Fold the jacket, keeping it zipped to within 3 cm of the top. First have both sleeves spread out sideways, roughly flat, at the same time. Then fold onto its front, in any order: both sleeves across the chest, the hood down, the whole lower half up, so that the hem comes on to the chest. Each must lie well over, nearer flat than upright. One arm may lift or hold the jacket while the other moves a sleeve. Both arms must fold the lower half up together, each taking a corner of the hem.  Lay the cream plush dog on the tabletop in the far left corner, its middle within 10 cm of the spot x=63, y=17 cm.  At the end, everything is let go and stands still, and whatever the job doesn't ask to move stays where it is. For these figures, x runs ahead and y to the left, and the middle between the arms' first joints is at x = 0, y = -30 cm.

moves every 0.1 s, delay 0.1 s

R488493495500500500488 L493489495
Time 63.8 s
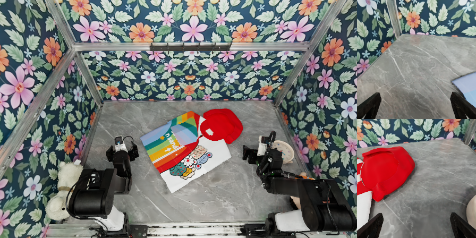C553 R595711369497542591600510498095 L429708371474529592597508524094

R475486490500500500488 L486478490
R465480486500500500493 L480467486
R476485488 L485474489
R481492486497506500489 L488482488496502500500
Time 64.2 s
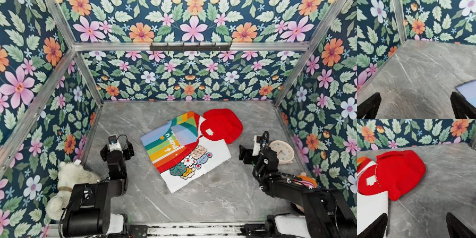C553 R586705367493540592599510503083 L424699368472525593596507527094

R480494486495507500489 L488486488494503500500
R471487484496507500494 L482475486495502500500
R481484490498507501500 L487474492498503501500
R483489489495512501491 L488476489494504500500
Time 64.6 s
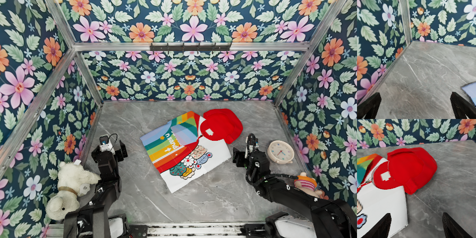C553 R575703362493543590599510503072 L418692363471527592596507528094

R481496486492515502491 L487482484489504500500
R472496483490516502495 L482478479487503500500
R473501481488520503495 L482478474484504500500
R478508479485524503495 L484487470478505499500
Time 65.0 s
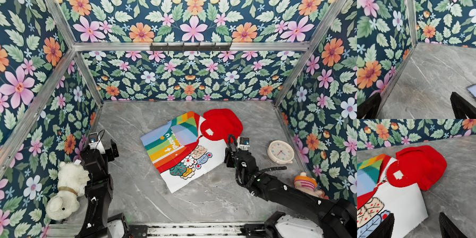C553 R565699359496547588599513498064 L412685359470531590595509528094

R491510482487521501500 L492499475479505498500
R493512480486522501500 L496506474477506498500
R491512478485524502500 L496509471475506498500
R479512477484524503493 L491505467473504498500
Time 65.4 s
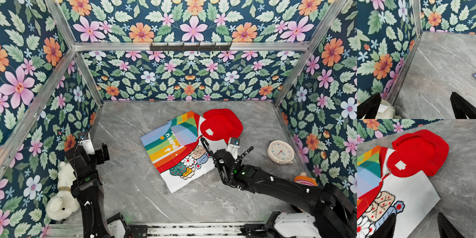C553 R554701354508560579596516478059 L405681350471548583596514525094

R477512474483525503493 L490502466473504499500
R482513472482526502492 L493506466472505498500
R483513470481526501500 L493508464471505498500
R482514468480525502494 L493507463471504498500
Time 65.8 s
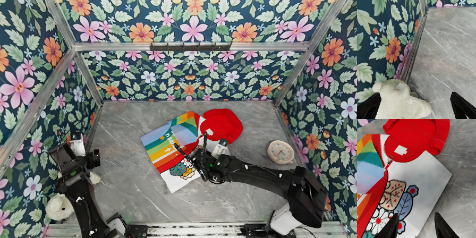C553 R542704350517571568590518459051 L400680342471565570596519522094

R481514466479524502500 L493505462472504499500
R481513465479523501494 L491504461472503499500
R480512465478523501500 L490503460471503499500
R479512464478522500494 L489502460471503499500
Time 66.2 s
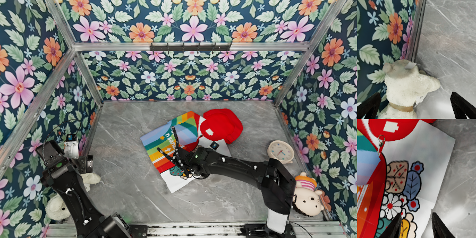C553 R527707344523585548575516436043 L395682332474583549596523514094

R482511465478521499500 L490502462473502500500
R493509469482516497500 L495501469479502500500
R505505475487510495500 L495500470480502500500
R514502480491506493500 L494498471481501500500
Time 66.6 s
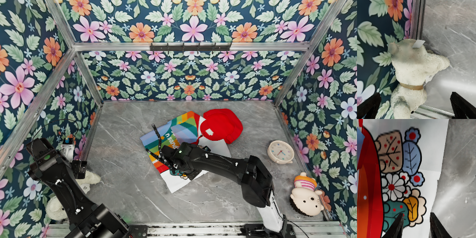C553 R517711338523593530562510422038 L391683323474592528597525507094

R514500486494503493500 L491497473482501500500
R512500490496501493500 L495497479486501500500
R511499491497500493500 L497497481488501499500
R511499492497500493500 L498496483489500499500
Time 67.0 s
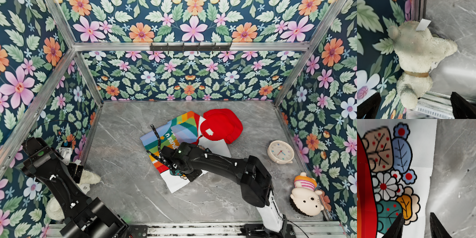C553 R518711336524594526559507419038 L389683317474595515597526502094

R509500493497500494500 L496495484490500500500
R507500495498499495500 L496496484490500500500
R506501497499499496500 L497496484491500500500
R503500498 L497495485491500500500
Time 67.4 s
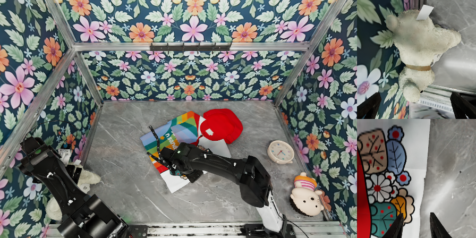C553 R520711334528593524559503419038 L388684314475597508597525499094

L497495486492500499500
L498495489494500499500
R500500502 L500496491496499499500
R500500502 L502496494497500499500
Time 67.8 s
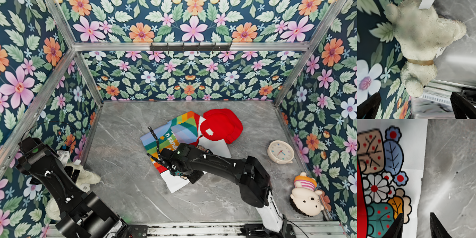C553 R521711333530593523559501419038 L386683311475597501597525498094

R500500502 L502495495
R500500502 L502495495
L501495496
L501496496
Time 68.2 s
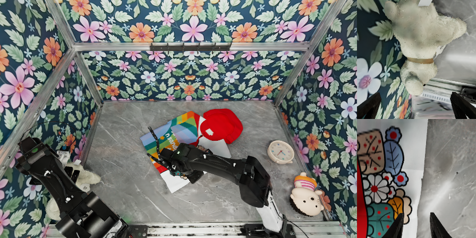C553 R521711333530593523559501419038 L386683311475597500597525497094

L501499497
L501500497
hold
hold
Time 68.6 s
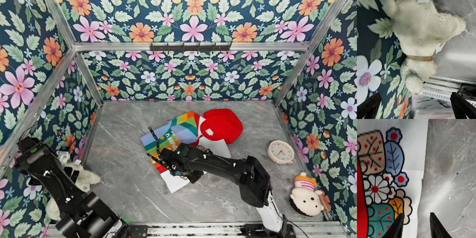C553 R521711334530592523559501420038 L387682310476597499597524497094

hold
hold
R500514506 L497514502504498501500
R501528511 L495527502509497502500
R502529511 L496528502509497502500
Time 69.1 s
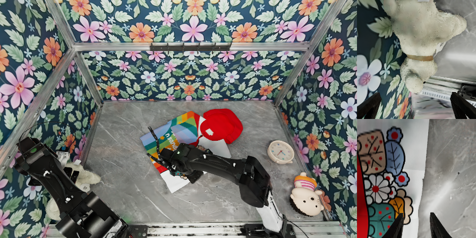C553 R521712334530592524560502420038 L386684309476597499597524498094

R503531511 L494528506511497503500
R503527513 L490525512513498505500
R505525512 L489530512512498504500
R505525511 L488531512511499504500
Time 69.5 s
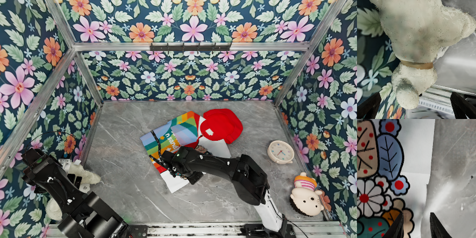C553 R522721336531592523560500420038 L386695308476597503597524503094

R504517508 L487526514510500504500
R501510506 L487524513508500504500
R502508503 L490516512506501503500
R501506502 L491516510505501502500
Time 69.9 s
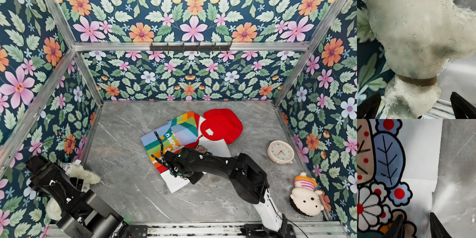C553 R522725338530592525560502420038 L383703309474596507597525506094

R502505501 L492516509504501502500
R502505501 L494518507503501501500
R502505501 L497515506
R502504501 L497513506
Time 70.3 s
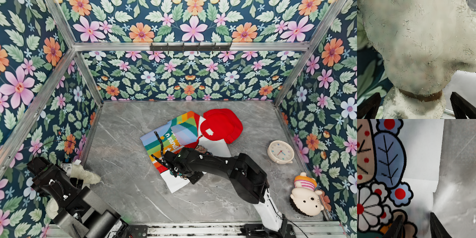C553 R522725338530592525560502420038 L381707311473596509596526506094

R502504501 L497511505
R502504501 L498513505
R502504501 L498514504
R502504501 L498514504
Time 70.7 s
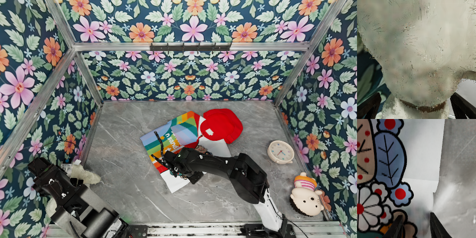C553 R522725338530592525561502420038 L379709311472596509596527506094

R502504501 L499513504
R502504501 L500510504
R502504501 L501508503
R502504501 L502506503
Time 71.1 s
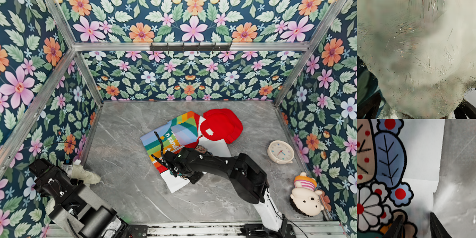C553 R522725338530592525561502420038 L378712312472596509596527506094

R502504501 L502506503
R502504501 L503506502
R502504501 L503506502
R502504501 L502505502
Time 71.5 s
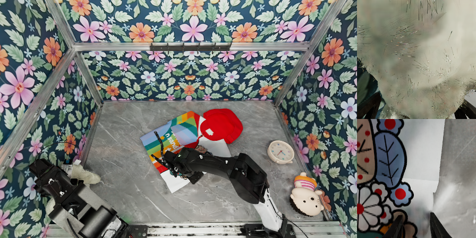C553 R522725338530592525561502420038 L379712312472596510596527506094

R502504501 L501502502
R502504501
R502504501
R502504501
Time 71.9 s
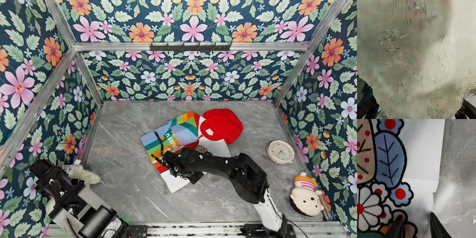C553 R522725338530592525561502420038 L379713312473596511596527506094

R502504501
R502504501499500501462 L500500500500500500460
R502504501499500501462 L500500499500500500460
R502505498498501500472 L500500499500500500460
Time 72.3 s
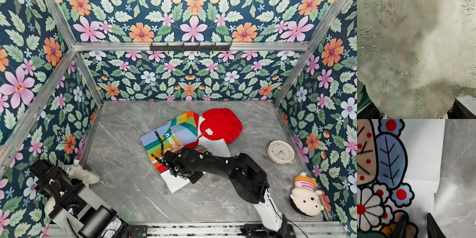C553 R522725339530592526561503421029 L379713313473596511596527506077

R502505498497501500472 L500500499500499500460
R502505498497501500472 L500500500500499500460
R502505498 L500500500500500500460
R502505498
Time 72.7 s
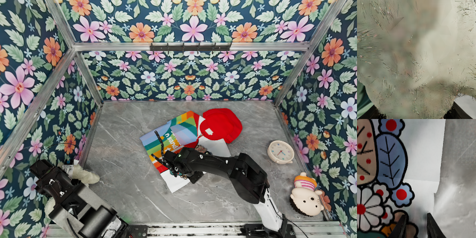C553 R522725339530592526561503421029 L379713312473596512596527506067

R502505498
R502505498
R502505498
R502505498
R502505498
R502505498
R502505498
R509503497497496500490 L506486501
R517501497497491499490 L511472502
R523500497497486499490 L515458503
R520499497496488498490 L511458504
R522497496496486497490 L512459514502503503490
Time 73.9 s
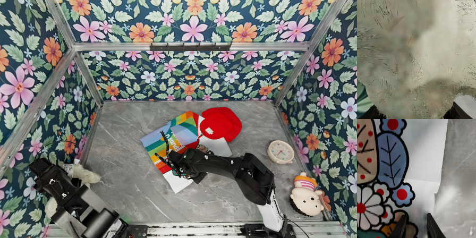C553 R525725339527592528566504425028 L381710312475596510597525505067

R523495496496484496490 L517465520501507502490
R527494494496482496490 L521466525501510502490
R530492495496479496490 L519470531502513504490
R531490495496477496490 L517476536503515505490
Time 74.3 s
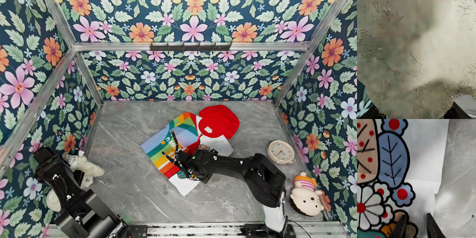C553 R533725339524592531577502436028 L387700319475596514597525496067

R526489496496479496490 L513482532503514505490
R523488497497478497490 L511484535503515505490
R522487498498477498490 L510486539504517505490
R519487497498479499490 L509487538504516505490
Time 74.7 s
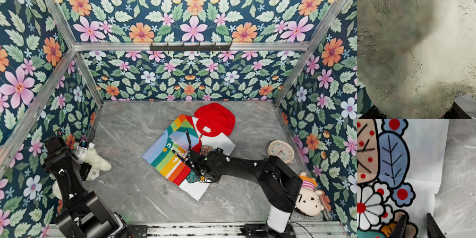C553 R543724338522592532587496451028 L393697328476595519594527481067

R521484498499479499490 L510486542505518505490
R521481500499477500490 L510484546506519505490
R517481501500479501490 L508484544507518505490
R519474503501480500490 L509485545507518505490
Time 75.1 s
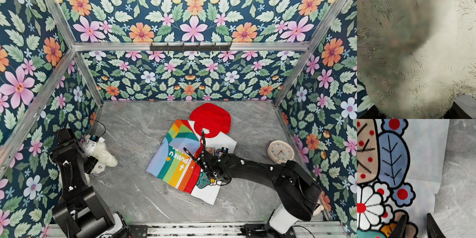C553 R553723337520593532594491469028 L397697338479595523589528464067

R519469505502480500490 L510485545507518505490
R521466504502481500490 L511484546507518505490
R522461504503483499490 L511484548508519505490
R523459502503485497490 L511484547508519504490
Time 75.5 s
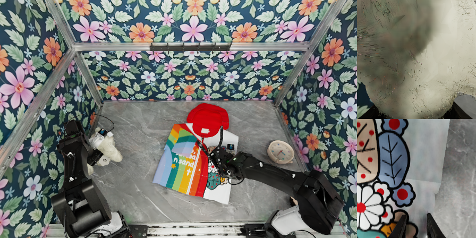C553 R560717338517592535598489482028 L400697347481594527582530451067

R524460501502487495490 L511484548508519504490
R525458501502489495490 L511485551508520504490
R525454503503490495490 L512486553508520504490
R524451504505491495490 L512487553508520504490
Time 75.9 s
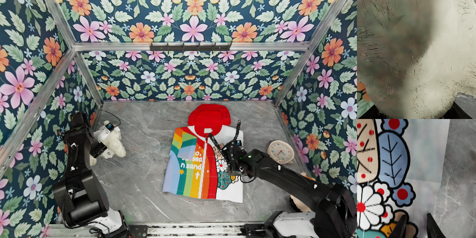C553 R571707338518592536598483494028 L404697360485593533570533437067

R522448504506492496490 L510488555508520504490
R522448502506493495490 L509489556508519503490
R522447502506493495490 L508490558508519503490
R515457501505495497490 L507489545507515503490
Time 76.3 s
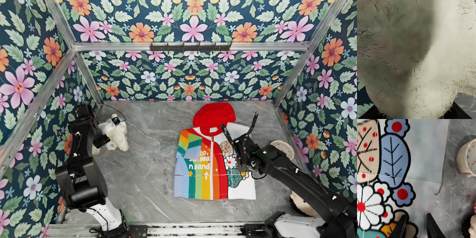C553 R578696339519590538598479501028 L406698374490592537557536426067

R513457499505496497490 L507491544507515502490
R512454498505497497490 L506492546507515502490
R513447497506498497490 L505493554507516502490
R511454498507499499490 L506495543506513502490
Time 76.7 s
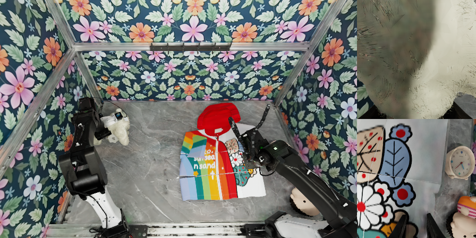C553 R582686339522589539597474505028 L406698387493591540546539420067

R511457496507499497490 L507496542505513501490
R512460494506499495490 L507495543505514501490
R513455495507499494490 L505495552506515501490
R511462497507500495490 L507497540504513501490
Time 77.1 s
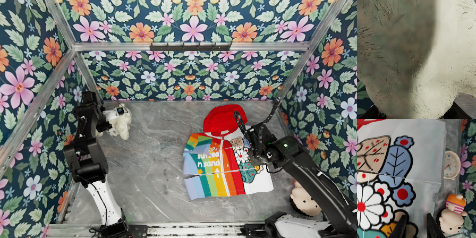C553 R585676338525588541595470505028 L405700400497590543536542416067

R509472497507499491490 L509502536502513500490
R508481498506499487490 L510503537502514500490
R507484499507499485490 L509503543503514500490
R506486501507499481490 L510512535502512500490
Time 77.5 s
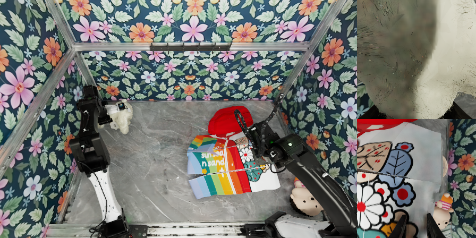C553 R588671338533584543592461506028 L404702412500589546526544414066

R508487501508499478490 L512520524500510499490
R509490500509500475490 L513524513499507498490
R511490500510500474490 L511522511501505498490
R503492501511500477490 L510510510503503499490
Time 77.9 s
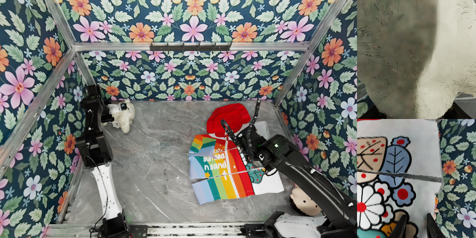C553 R589672338549574547580441510028 L405711419503590544520543412066

R495494502512500480490 L509503509504503499490
R481500504512499488490 L507501508503502500490
R473504504511499494490 L507501507502502501490
R477501503510500499490 L507501507
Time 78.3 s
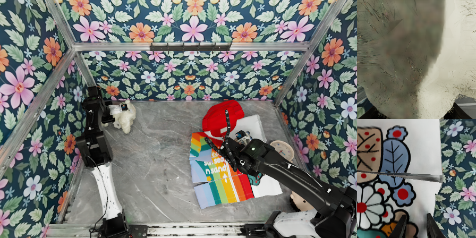C553 R586674339560562551567426510028 L405712420505589545519543412066

R474502502509502504490 L507501507
R469502502508502507490 L506501506
R469501503507502508490 L506501506
R464502503505503511490 L504502504
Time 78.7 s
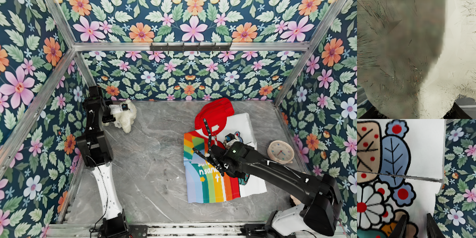C553 R576680340561558554565424509028 L406712421505589546519545412066

R462504502503505514490 L501503501
R463504502502505514490 L498503499
R462508500500506516490 L497504498
R461511499498506517490 L497503498
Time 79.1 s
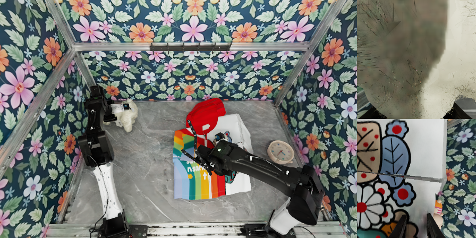C553 R565684342558563552571430506028 L408711422505588547517546413066

R462510500497506518490 L497503498
R460515500497506520490 L497503498
R459518500496506522490 L498503498
R460517501497506522490 L498503498
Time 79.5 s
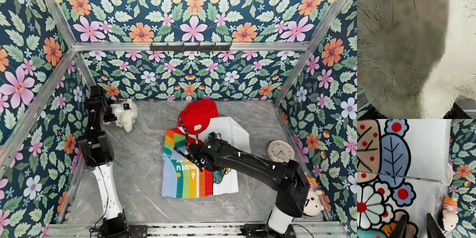C553 R555690343552572545579439506028 L408711422505588547517546413066

R459521502498504523490 L499503498
R459524504499504525490 L499503499
R462522504500503524490 L500503499
R465528505500503524490 L500502499
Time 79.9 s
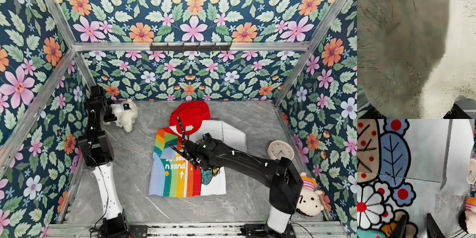C553 R546699343540582540589455505028 L408712422505588547517546413066

R465532505500502525490 L500502499
R468529505500501524490 L500502499
R469526507500501524490 L500502499
R470521509501501523490 L500501499
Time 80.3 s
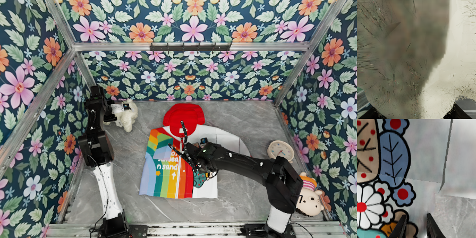C553 R540711343526589537595470504028 L408712422505588547517546413066

R472517508502501522490 L500501499
R474511508502500519490 L500501498
R476507507503500517490 L500501498
R478503507503500515490
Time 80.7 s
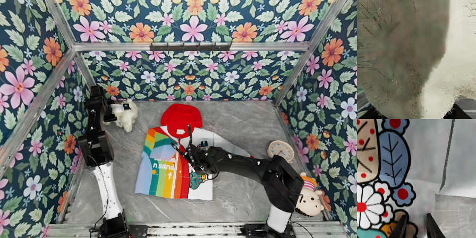C553 R536720343515593534599483503028 L408712422505588547517546413066

R481502506503500514490 L500501499
R483500506503500512490 L500501499
R485500505502499511490
R488500502501499510490
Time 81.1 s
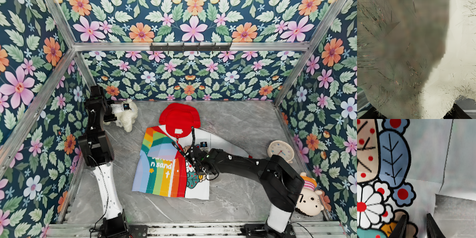C553 R534723345507593536600492502028 L408712422505588547517546413066

R489502500501499509490
R491502499500499508490
R492501499500499506490
R492500499500499505490
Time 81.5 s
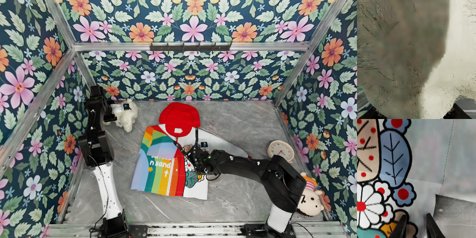C553 R533724345502593536600497502028 L408712422505588547517546413066

R493499499500499503490
R494498498500499503490
R495499498
R495498498
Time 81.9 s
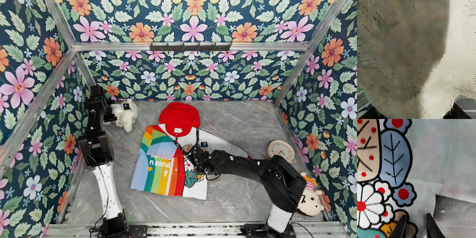C553 R532725345500593536600499502027 L408712422505588547517546413066

R495498498
R496498498
R497498499
R497498499
